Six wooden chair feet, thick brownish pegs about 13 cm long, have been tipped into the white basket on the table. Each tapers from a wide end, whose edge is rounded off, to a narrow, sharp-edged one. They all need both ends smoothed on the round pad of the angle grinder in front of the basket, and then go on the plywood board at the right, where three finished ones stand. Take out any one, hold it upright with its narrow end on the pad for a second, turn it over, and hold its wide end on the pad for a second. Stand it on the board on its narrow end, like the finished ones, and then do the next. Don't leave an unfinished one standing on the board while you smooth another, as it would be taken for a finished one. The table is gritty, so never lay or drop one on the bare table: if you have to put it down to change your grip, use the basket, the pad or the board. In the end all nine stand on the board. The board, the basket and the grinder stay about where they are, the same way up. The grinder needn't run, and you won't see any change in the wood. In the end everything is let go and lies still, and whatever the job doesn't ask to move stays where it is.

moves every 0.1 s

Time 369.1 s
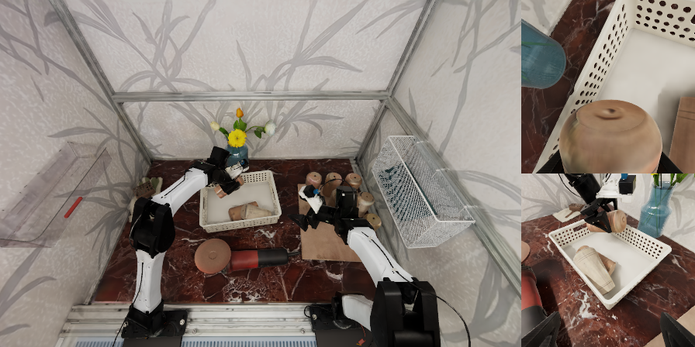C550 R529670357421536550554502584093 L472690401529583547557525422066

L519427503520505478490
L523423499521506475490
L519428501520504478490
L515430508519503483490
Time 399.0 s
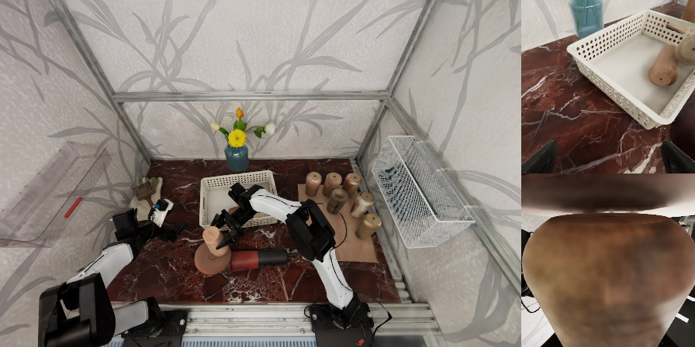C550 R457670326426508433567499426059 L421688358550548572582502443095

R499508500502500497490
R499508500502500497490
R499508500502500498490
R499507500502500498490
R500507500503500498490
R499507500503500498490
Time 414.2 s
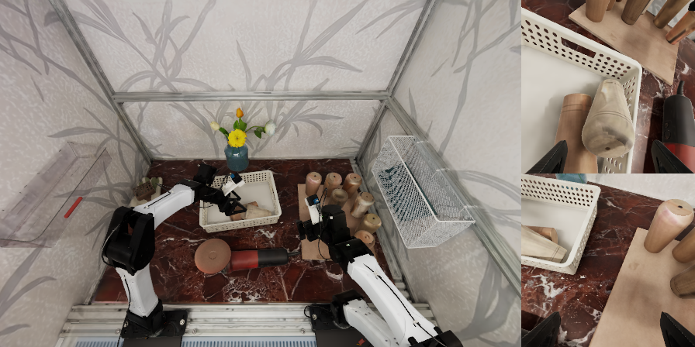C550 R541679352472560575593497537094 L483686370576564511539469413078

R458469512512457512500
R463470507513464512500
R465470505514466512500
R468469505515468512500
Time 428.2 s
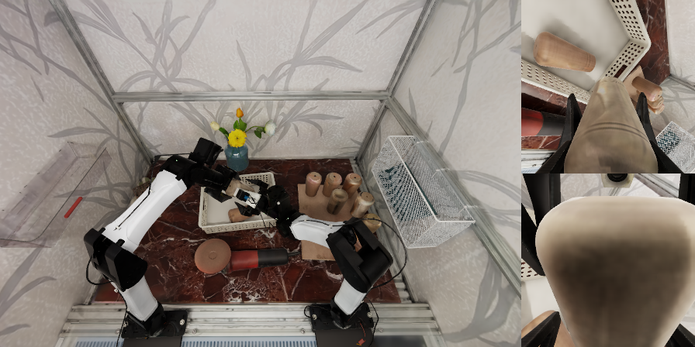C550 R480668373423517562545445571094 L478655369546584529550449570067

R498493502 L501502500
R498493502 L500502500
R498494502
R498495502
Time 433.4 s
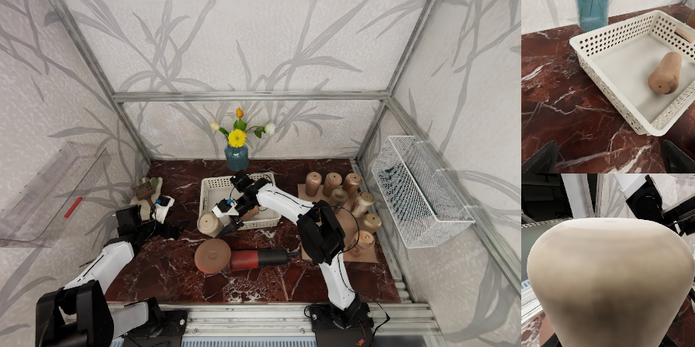C550 R459665330422519441438486577059 L423687358547553570586493449094

R507501476480493499490 L497501501509507503500
R507501476480493498490 L496502500508506503500
R506503477479493498490 L496503499507505503500
R506503479479494497490 L497503500506505502500
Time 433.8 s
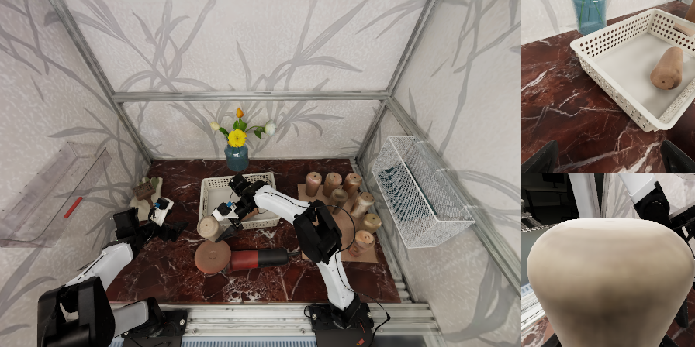C550 R459667327424517437435488575059 L421688358548551572584499445094

R507499482481495498490 L499501501505504501500
R507493484482496498490 L501500501503503500500
R507491486483497498490 L501499500502502499500
R507491486483497498490
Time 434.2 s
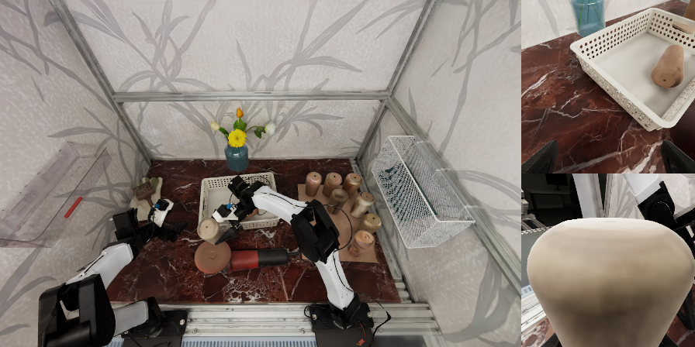C550 R459668327425516435434488574059 L421688358549549572583502444094

R507492486483497498490
R507492487483497497490
R506493488484498497490
R506494490486498497490
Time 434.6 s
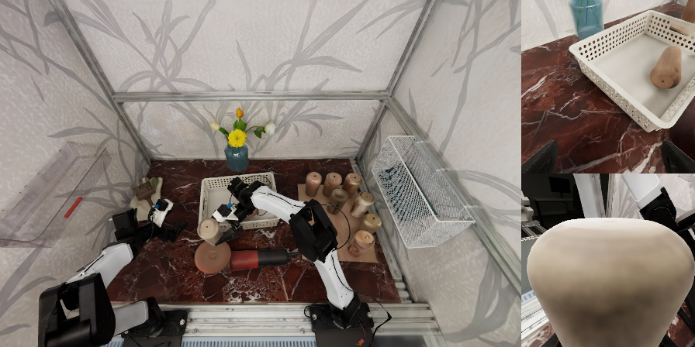C550 R459667325426512433432491573059 L421688358550548572582501443094

R506495491488499497490
R506497493490500496490
R504499495493500496490
R503501496495500496490
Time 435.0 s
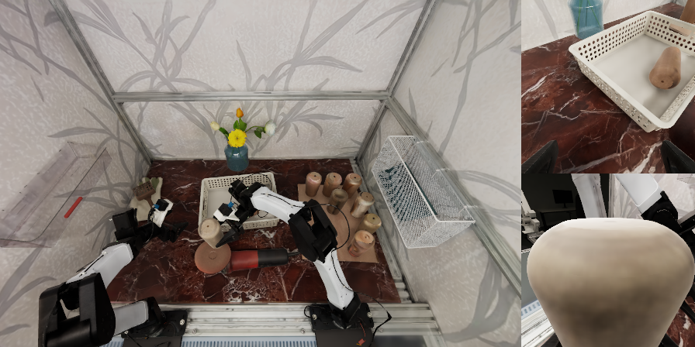C550 R460667324427507432432498573059 L421688358550548572582501443094

R502498498
R501498499
R501498500
R500498500
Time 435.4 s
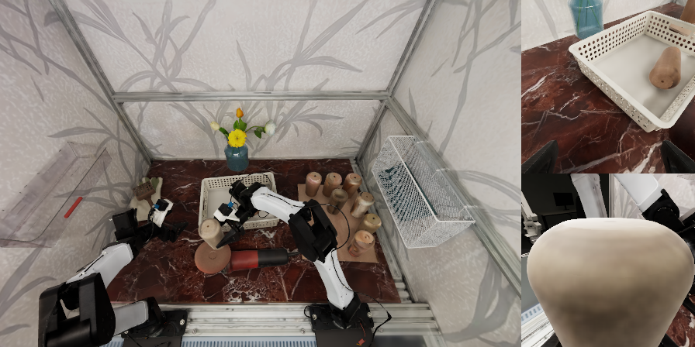C550 R461667323427507432432502573059 L421688358550548572582501443094

R500498501
R499498501
R499498501
R499498501
R499498501
R499498501
R499498501
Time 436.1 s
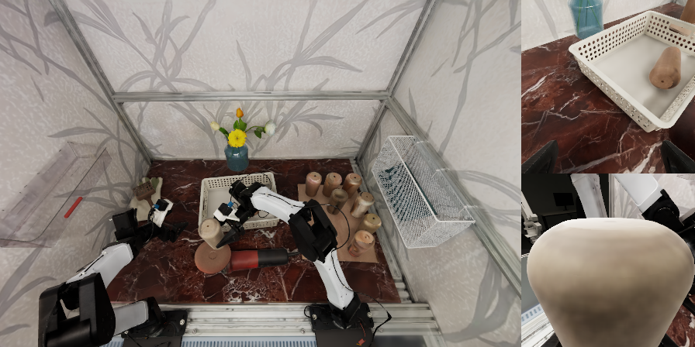C550 R461666323427507432432502573059 L421688358550548572582501443094

hold
hold
hold
hold
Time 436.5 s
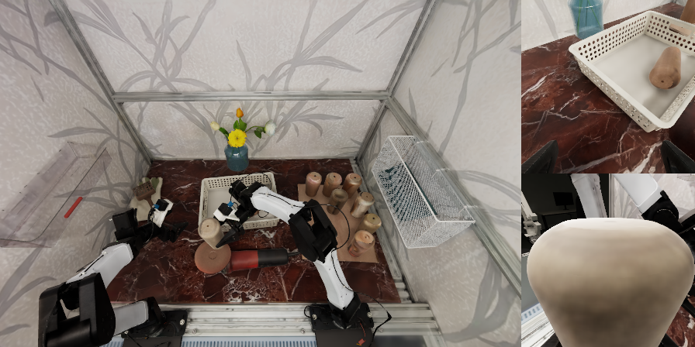C550 R461666323427507432432501573059 L421688358550548572582501443094

R501512500
R501522500
R502530500
R502532499
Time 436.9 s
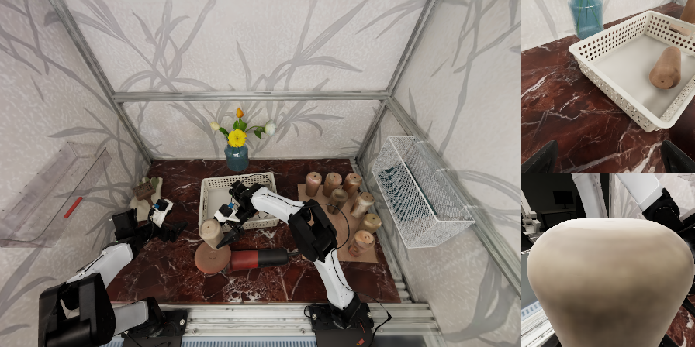C550 R461668323427507432432499573059 L421688358550548572582501443094

R502533500
R501532500
R501531500
R502528500498500498490
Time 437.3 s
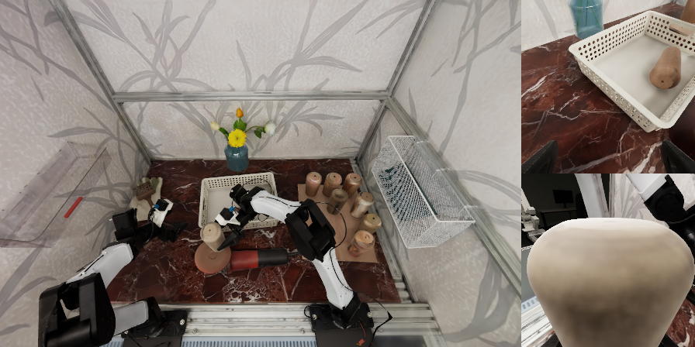C550 R460673323427507432432499573059 L421688358550548572582501443094

R502526500498500497490
R502525499498500497490
R503524499498501498490
R503524499498501498490
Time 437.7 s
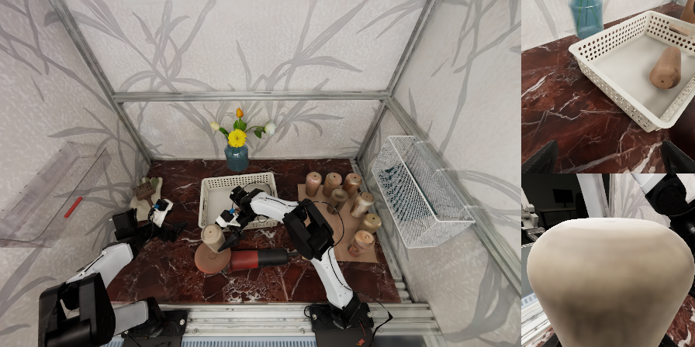C550 R460677323427507432432499573059 L421688358550548572582501443094

R503523499498500497490
R501515500
R501513501
R502513500
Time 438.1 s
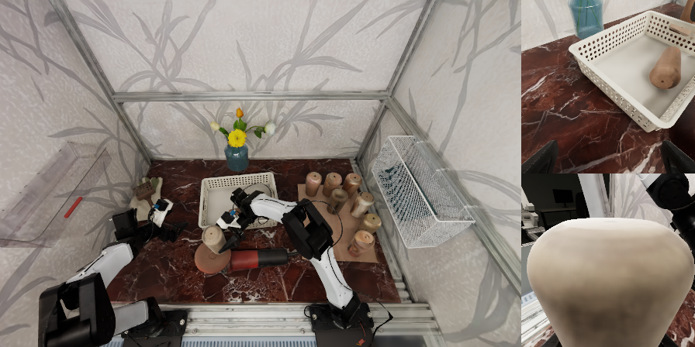C550 R461678323427507432432499573059 L421688358550548572582501443094

R502513500498501498490
R502513500498501498490
R502513499498501497490
R502510500499500497490
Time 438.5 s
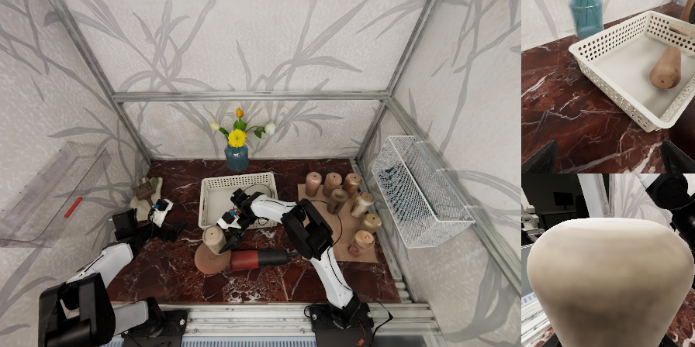C550 R461679323427505432432499573059 L421688358550548572582501443094

R502509500500500497490
R502509500500500496490
R501509500500500496490
R501509499500500496490
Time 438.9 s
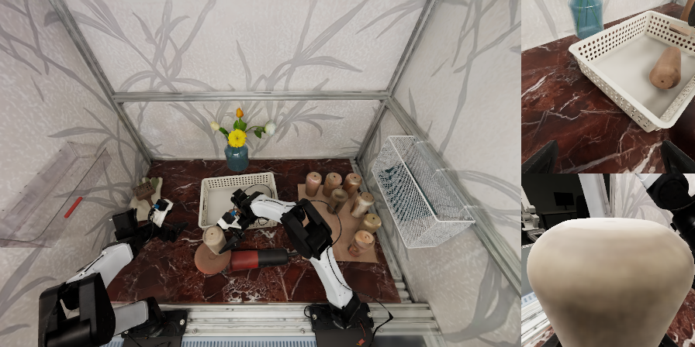C550 R461679323427505432432499573059 L421688358550548572582501443094

R501509499500500496490
R501509500500501496490
R501509500500501496490
R501509500500500496490
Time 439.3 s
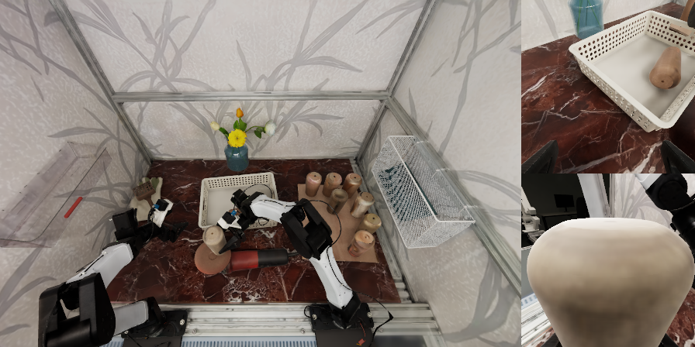C550 R461679323427504432432500573059 L421688358550548572582501443094

R501508499501500496490
R501508500502500496490
R501507500502500497490
R501507500501500497490
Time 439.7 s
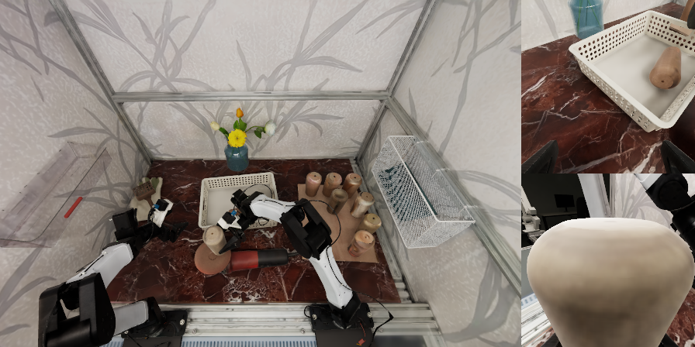C550 R461679323427504432431500573059 L421688358550548572582501443094

R500507500501500497490
R500507500501500497490
R500507500
R501507500
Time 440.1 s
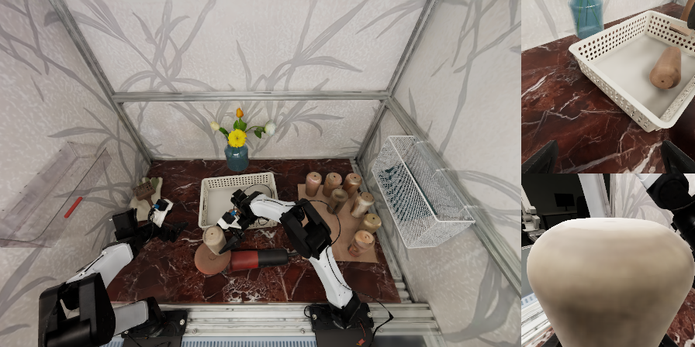C550 R461679323427505431431500573059 L421688358550548572582501443094

R501507500
R501507500
R500506499
R500506499
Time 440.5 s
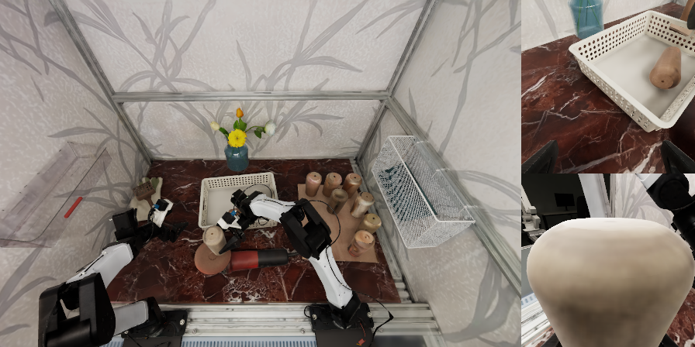C550 R461679323427505431431500573059 L421688358550548572582501443094

R501485500
R502462502500501498490
R501441501
R501421499
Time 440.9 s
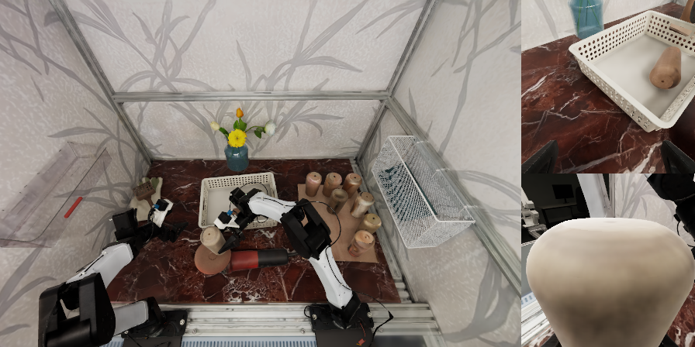C550 R460679323429514432432506573059 L421688358550548572582501443094

R502423499498501506490
R501424498498500513490
R500428498498500518490
R498410498498499520490
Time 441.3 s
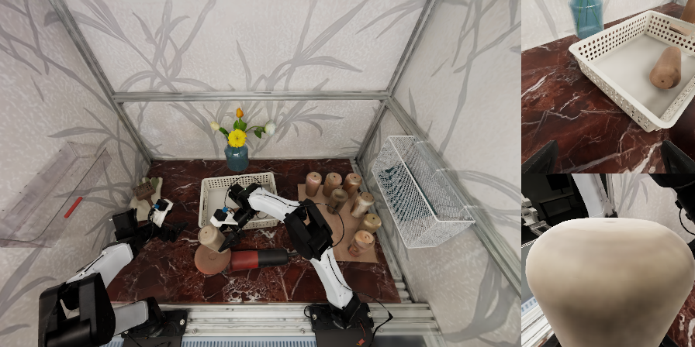C550 R461676323430523432433514573059 L421688358550548572582501443094

R497412498498499522490
R496414498498500524490
R498409495496499523490
R499415494495499522490
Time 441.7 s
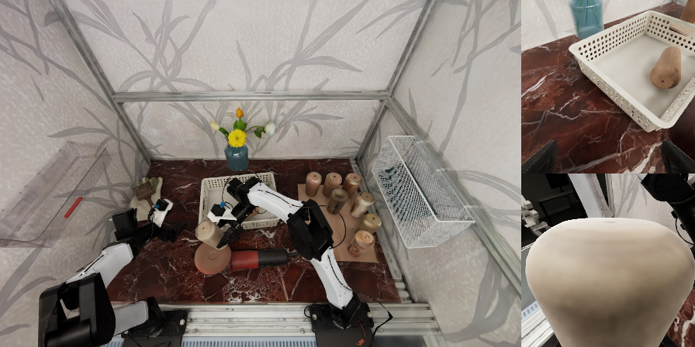C550 R461668324430525432433513573059 L421688358550548572582501443094

R497415495497499524490
R498431493478503507490
R499439493461508490490
R498439494447511477490
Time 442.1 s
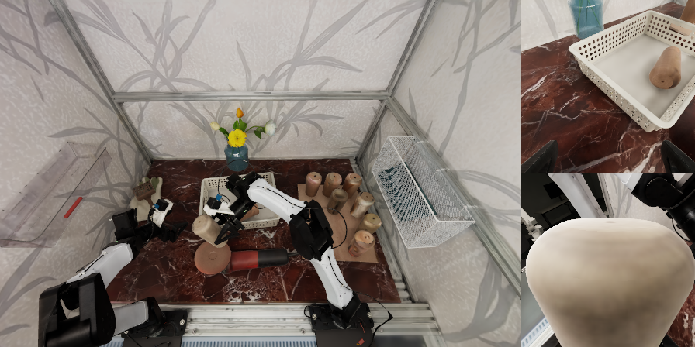C550 R460663324430525433442535573059 L421688358550548572582501443094

R498439495441513471490
R498439494438514468490
R497439495436515467490
R496439496436515466490
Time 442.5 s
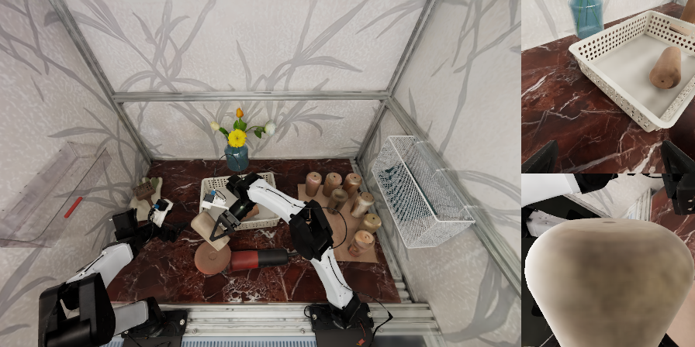C550 R459664325430525434490589544059 L421688358550548572582501443094

R496437496436515466490
R496433496438514468490
R496433496438514468490
R496433496438515468490
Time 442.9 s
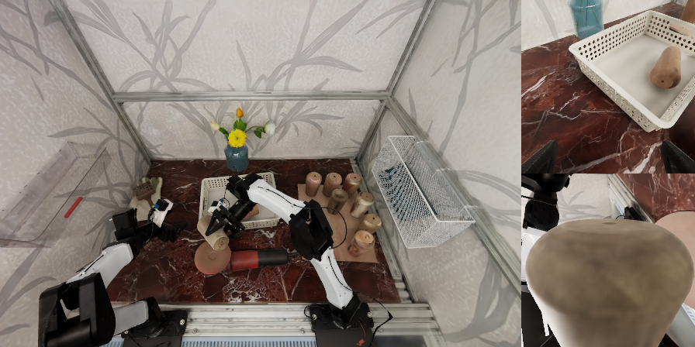C550 R459664326430527434546588486059 L421688358550548572582501443094

R495435497437515467490
R495437497437515467490
R496435496437515467490
R496435496445513475490
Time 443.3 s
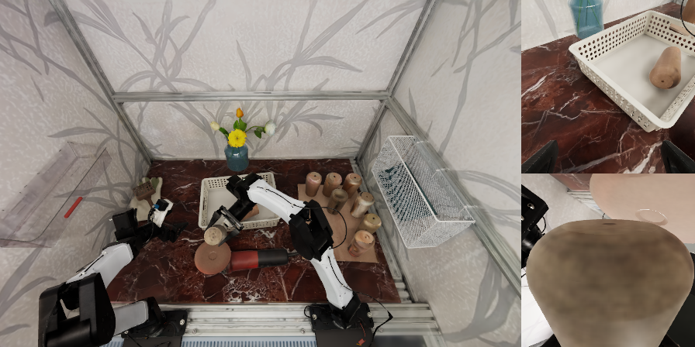C550 R458666327430528434571530437059 L421688358550548572582501443094

R496435496452511482490
R497443494467507496490
R497450493479503508490
R497454493488501517490
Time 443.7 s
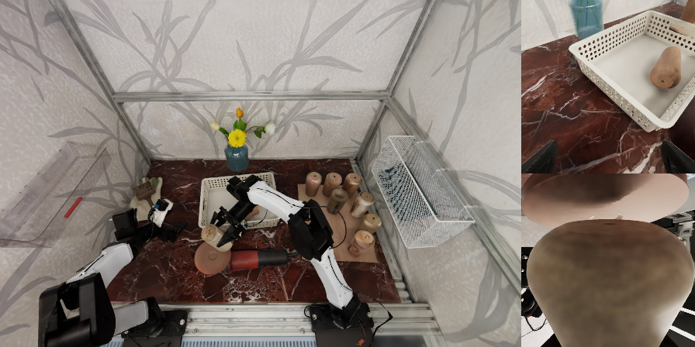C550 R459670327431529434566488426059 L421688358550548572582501443094

R496451495494500522490
R495450496496500524490
R494447496498499525490
R494450496499499525490
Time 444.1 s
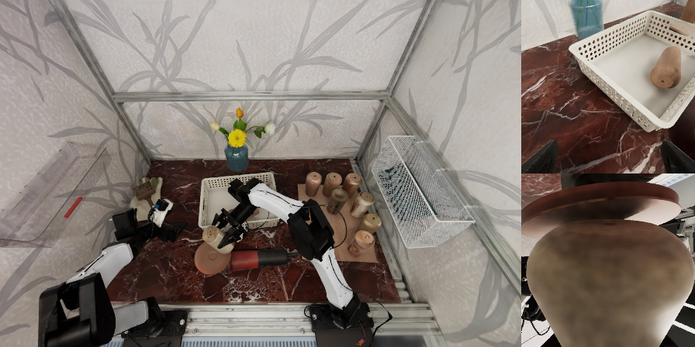C550 R459672327430527434565485425059 L421688358550548572582501443094

R494453496499498524490
R494456495499498524490
R493459495499498524490
R493459495499498523490
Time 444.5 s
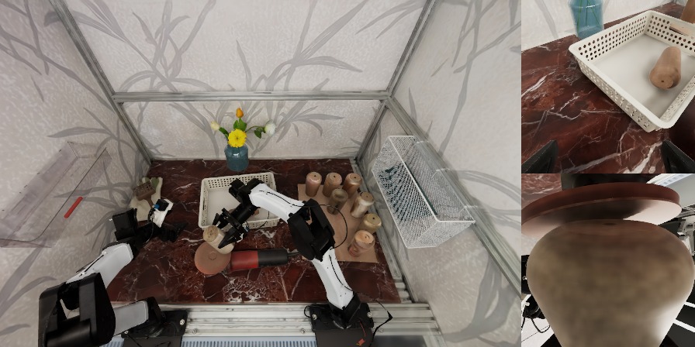C550 R459672327429525434564486425059 L421688358550548572582501443094

R493459495499498523490
R492459494500498522490
R492459494501497521490
R492459494501497521490
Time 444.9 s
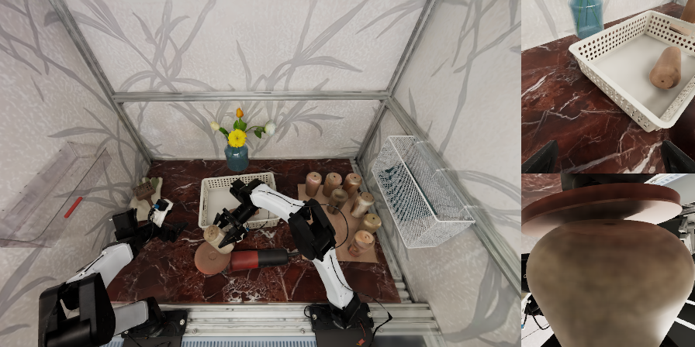C550 R459672327428524434564487425059 L421688358550548572582501443094

R491459494501497521490
R492460496499498520490
R494460498498499519490
R495461497497499518490
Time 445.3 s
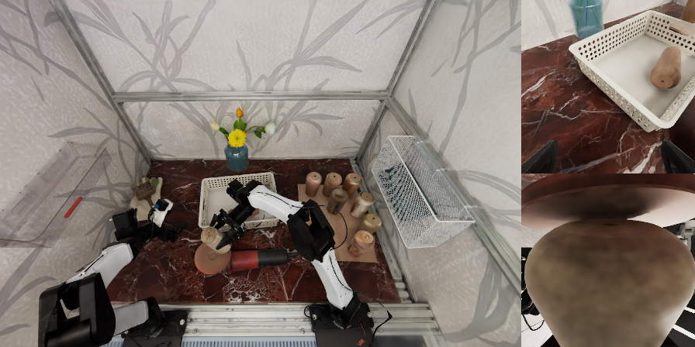C550 R457671326429523434567495426059 L421688358550548572582501443094

R499462498494499515490
R503466499493500511490
R503473499492500508490
R503481498493500505490
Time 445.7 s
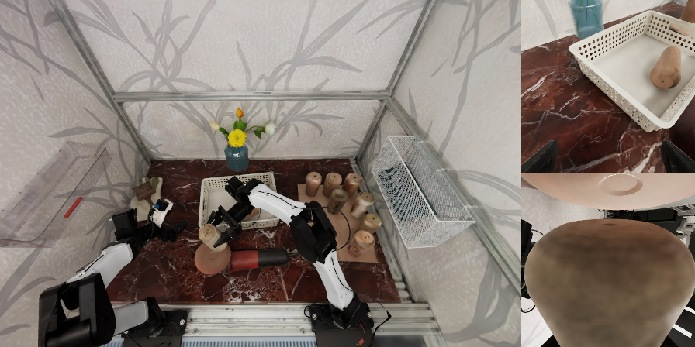C550 R456664325427517433568501427059 L421688358550548572582501443094

R502488499493500503490
R502495500494500501490
R501499501496500500490
R501502501
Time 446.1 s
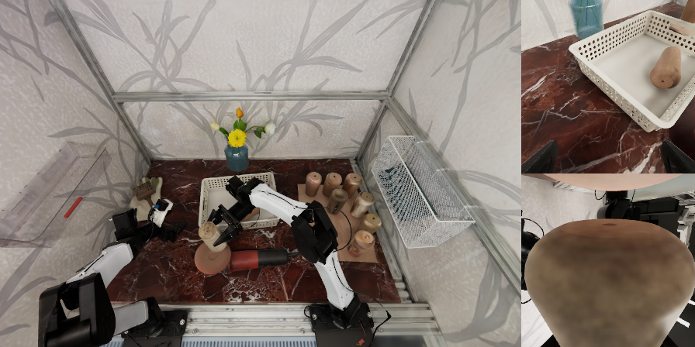C550 R457661325427512432568499427059 L421688358550548572582501443094

R500503502
R499504501
R499504501
R499505501
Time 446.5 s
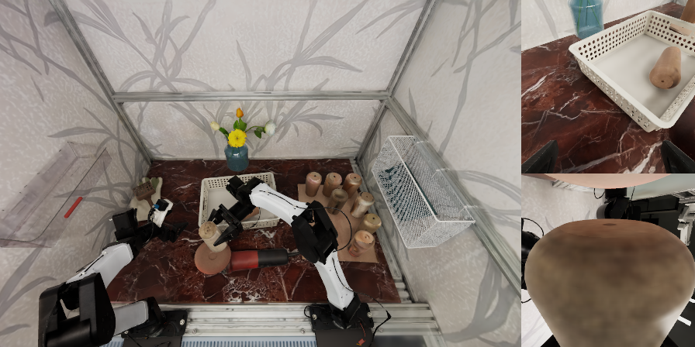C550 R457660325427511432568498427059 L421688358550548572582501443094

R498505501
R499505501
R499505501
R499514501
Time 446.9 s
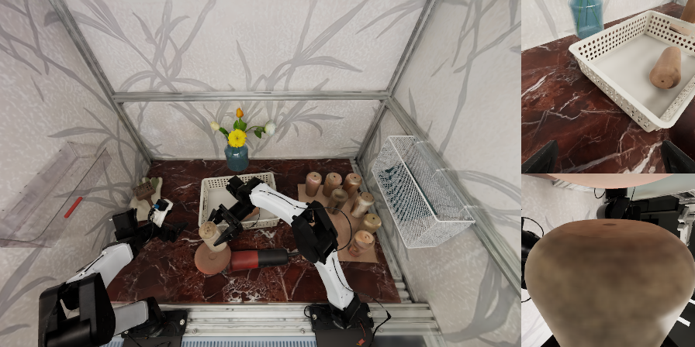C550 R457660325427511432568499427059 L421688358550548572582501443094

R499521501
R499522501
R500524500
R500523500
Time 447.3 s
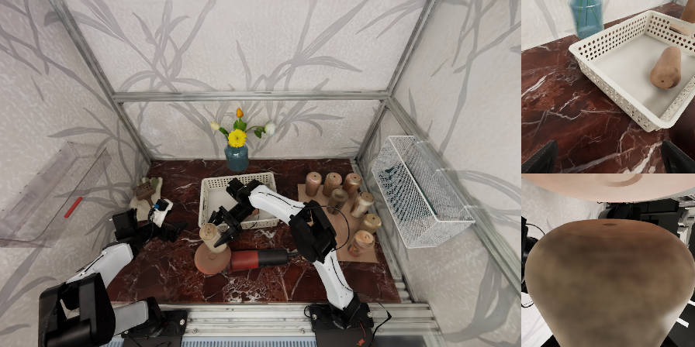C550 R457665325427511432568500427059 L421688358550548572582501443094

R501522499
R501519499
R501518499
R501517499
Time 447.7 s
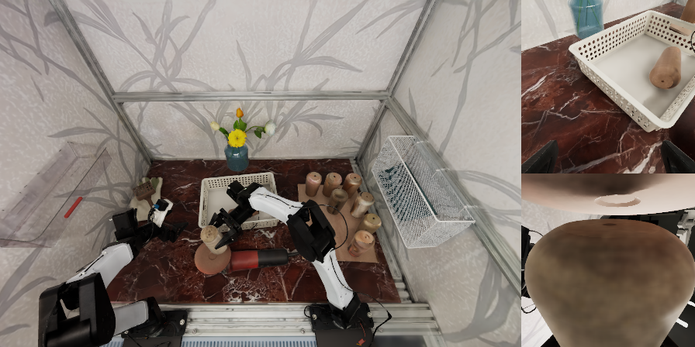C550 R457668325427511432568500427059 L421688358550548572582501443094

R501517499
R501517499
R501517499
R501514499
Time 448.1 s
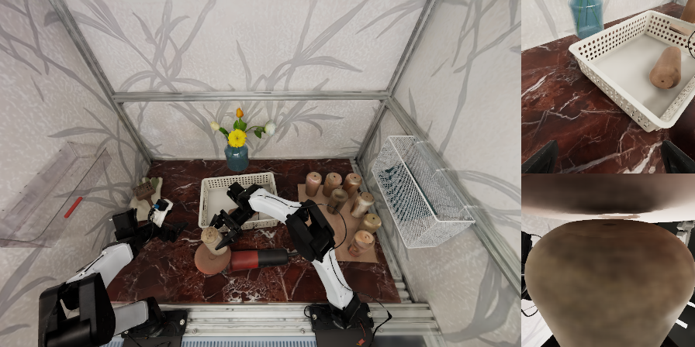C550 R456670325427511432568501427059 L421688358550548572582501443094

R502512499
R502510498
R502509498
R502509498498500498490
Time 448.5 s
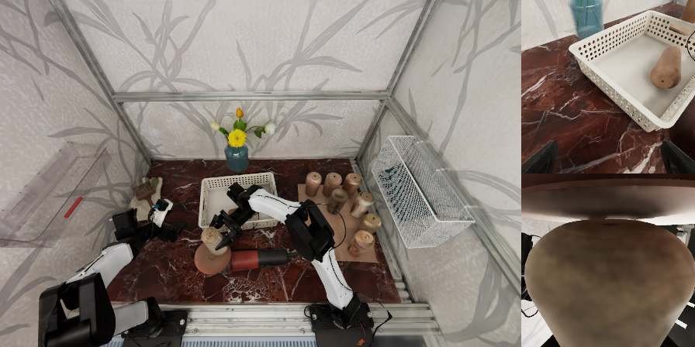C550 R456671326427511433568501427059 L421688358550548572582501443094

R502509498498500497490
R502509498498500497490
R501509498499500497490
R501509498499500496490
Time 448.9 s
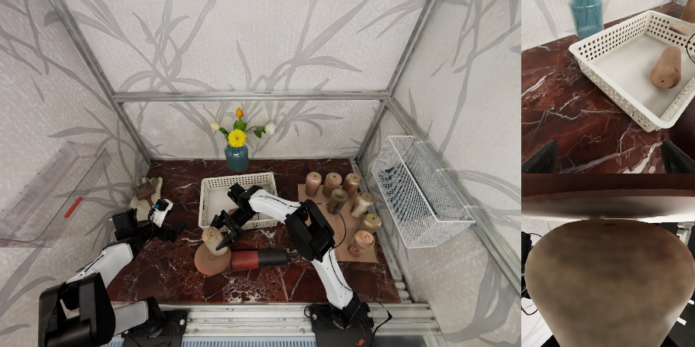C550 R457671325427508432568501427059 L421688358550548572582501443094

R500509498500500496490
R500509499501500496490
R500509500501501496490
R501509500501501495490
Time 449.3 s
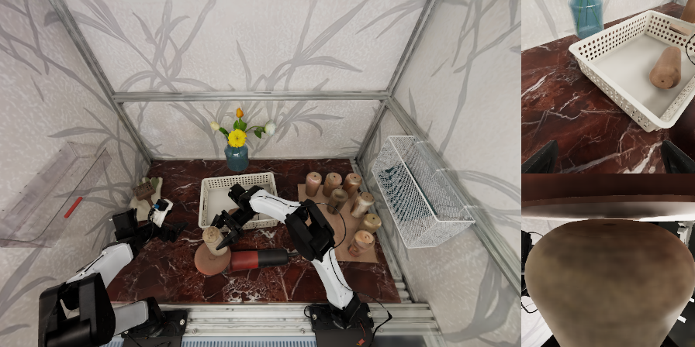C550 R457671326426506433568501426059 L421688358550548572582501443094

R500508500502500495490
R499508499503500494490
R500508499502500494490
R501507500501500496490
